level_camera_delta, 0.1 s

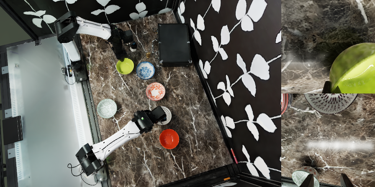R 7 965 141, -5 97 23, 16 24 -96, 34. L -121 1087 551, 11 97 -22, 43 -24 -87, 4. Camera 1132, 0 96 28, 100 0 0

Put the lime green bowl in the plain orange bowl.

R500500500500500500499 L505438483500501500496
